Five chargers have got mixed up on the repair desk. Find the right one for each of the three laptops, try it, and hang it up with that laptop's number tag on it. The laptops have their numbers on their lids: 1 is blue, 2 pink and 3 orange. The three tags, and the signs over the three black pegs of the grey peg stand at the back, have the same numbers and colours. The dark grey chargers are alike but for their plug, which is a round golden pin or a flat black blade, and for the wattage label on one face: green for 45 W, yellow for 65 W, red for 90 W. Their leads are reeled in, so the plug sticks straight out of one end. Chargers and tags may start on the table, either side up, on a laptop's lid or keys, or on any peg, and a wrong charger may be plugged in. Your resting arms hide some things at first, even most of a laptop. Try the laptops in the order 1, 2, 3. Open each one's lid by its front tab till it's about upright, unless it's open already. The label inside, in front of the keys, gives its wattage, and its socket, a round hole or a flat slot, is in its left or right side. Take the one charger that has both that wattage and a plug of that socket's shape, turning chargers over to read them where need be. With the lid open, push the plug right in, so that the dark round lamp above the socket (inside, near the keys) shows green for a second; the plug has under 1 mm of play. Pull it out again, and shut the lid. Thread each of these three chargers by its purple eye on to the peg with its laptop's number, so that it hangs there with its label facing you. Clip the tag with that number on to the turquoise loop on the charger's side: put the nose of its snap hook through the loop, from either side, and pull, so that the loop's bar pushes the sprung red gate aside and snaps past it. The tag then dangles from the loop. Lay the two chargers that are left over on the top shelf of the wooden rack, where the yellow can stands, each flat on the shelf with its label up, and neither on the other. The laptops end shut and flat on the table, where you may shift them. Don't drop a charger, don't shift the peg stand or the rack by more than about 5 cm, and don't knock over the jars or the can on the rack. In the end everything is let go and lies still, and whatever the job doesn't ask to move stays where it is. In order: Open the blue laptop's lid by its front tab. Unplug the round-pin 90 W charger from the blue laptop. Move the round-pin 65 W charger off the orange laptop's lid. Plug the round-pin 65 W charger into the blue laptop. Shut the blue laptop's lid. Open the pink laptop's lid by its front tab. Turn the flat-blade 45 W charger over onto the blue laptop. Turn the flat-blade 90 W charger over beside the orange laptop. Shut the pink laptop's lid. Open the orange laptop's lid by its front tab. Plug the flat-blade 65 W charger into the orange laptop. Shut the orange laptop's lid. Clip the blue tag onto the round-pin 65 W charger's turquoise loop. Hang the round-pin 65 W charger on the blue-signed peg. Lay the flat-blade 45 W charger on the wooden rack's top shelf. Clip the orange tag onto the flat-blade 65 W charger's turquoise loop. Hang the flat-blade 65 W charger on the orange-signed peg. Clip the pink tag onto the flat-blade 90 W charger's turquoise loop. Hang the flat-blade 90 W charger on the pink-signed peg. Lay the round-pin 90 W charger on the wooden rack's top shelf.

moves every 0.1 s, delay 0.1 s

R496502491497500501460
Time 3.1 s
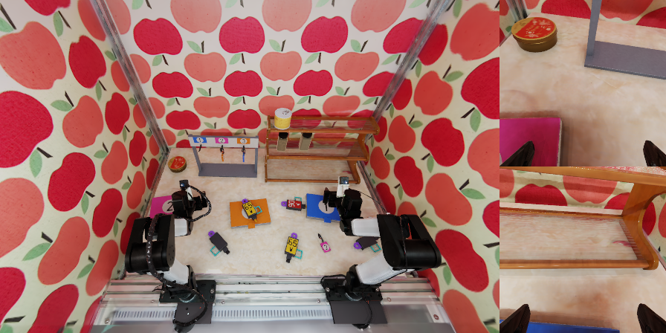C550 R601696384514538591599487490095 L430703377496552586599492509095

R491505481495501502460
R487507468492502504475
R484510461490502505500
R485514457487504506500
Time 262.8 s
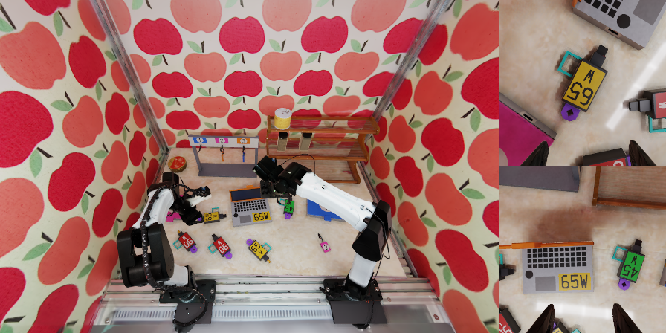C550 R517670362491588547599504511052 L442695349531594514560492421070

R473501515508501498500 L491502499500485508500
R469499516509500498500 L491502498500485508500
R471502512508500498500 L491501499500486507500
R480504510506500497500 L491501500501488507500
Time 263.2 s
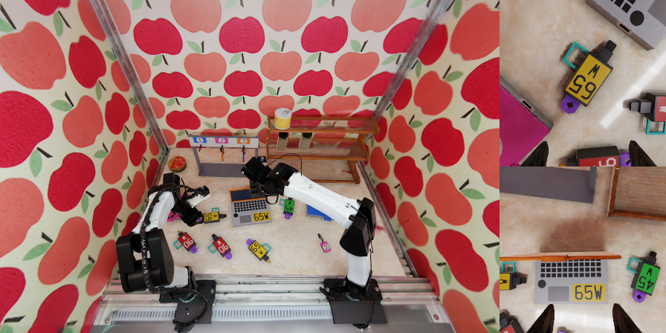C550 R508670365490585551599503513052 L441695348527595515569492428070

R484502510506501498500 L491501499501488507500
R486501510505501498500 L492501499501488507500
R488502508505501498500 L492501499501488507500
R489504506504501498500 L492501500501488507500
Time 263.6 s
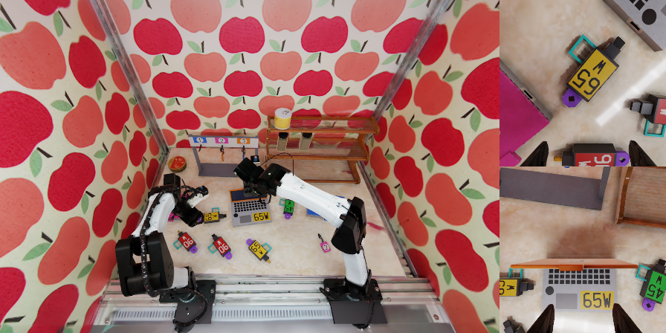C550 R503670367490583554599503514052 L440695347523596515576492435070

R491505505504501497500 L491501499501489507500
R490505506504501497500 L491501500502489506500
R492504505503501497500 L492500500502491506500
R496504504502501497500 L492501500502490506500
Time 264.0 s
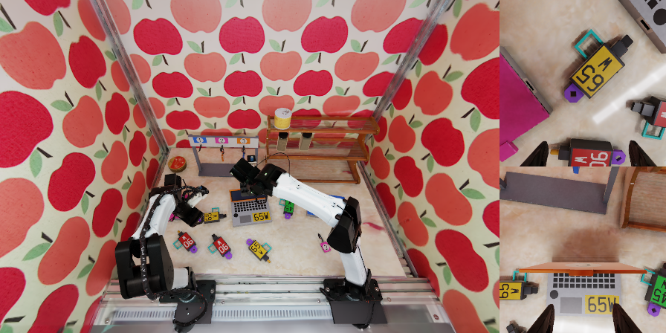C550 R501670368490582556599502515052 L439695346520597515580493441070

R499505503502501497500 L491500499501488507500
R500505503502501497500 L492501500502490507500
R500505503502501497500 L493500500502492506500
R500505502502501497500 L494501501502495505500
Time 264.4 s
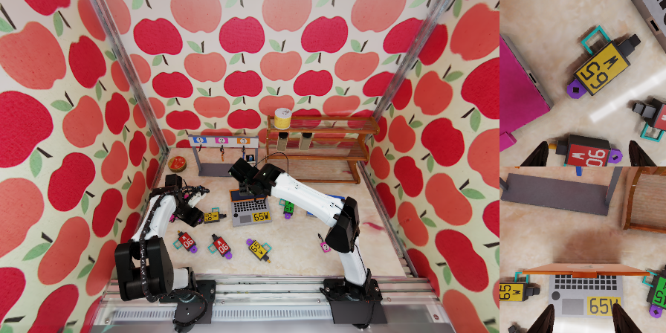C550 R500670368490582556599502515052 L439695345517597515585494447070

R500505502 L494500502503496505500
R499504501 L494500502503497505500
R500502501 L494500502503497505500
L495500502503498504500
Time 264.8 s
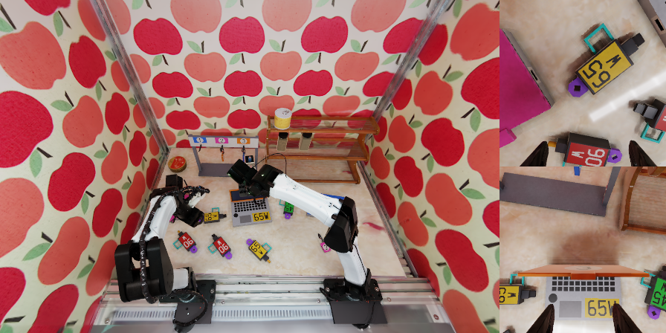C550 R500671368492582557599500514052 L438695345515598515586495449070

L496500502502499503500
L498500502
hold
hold
